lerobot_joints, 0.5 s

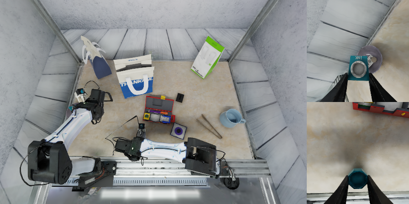R joints 80 116 83 -54 15 80, 119 63 36, 27 -1 -96, -3 -100 0, 40. L joints -7 85 51 -43 -57 -26, 285 414 137, 23 82 -53, 55 -56 -62, 44. Camera 0 0 850, 43 0 -90, 0 -100 0
{"right_j1.pos": 79.6, "right_j2.pos": 116.0, "right_j3.pos": 82.6, "right_j4.pos": -54.4, "right_j5.pos": 15.2, "right_j6.pos": 80.0, "right_grip.pos": 43, "left_j1.pos": -7.1, "left_j2.pos": 84.6, "left_j3.pos": 51.0, "left_j4.pos": -42.8, "left_j5.pos": -56.8, "left_j6.pos": -26.2, "left_grip.pos": 48}

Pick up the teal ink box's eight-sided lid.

{"right_j1.pos": 70.8, "right_j2.pos": 94.8, "right_j3.pos": 63.0, "right_j4.pos": -34.7, "right_j5.pos": 7.0, "right_j6.pos": 70.2, "right_grip.pos": 0, "left_j1.pos": -17.6, "left_j2.pos": 68.2, "left_j3.pos": 37.5, "left_j4.pos": -34.0, "left_j5.pos": -41.4, "left_j6.pos": -10.3, "left_grip.pos": 0}
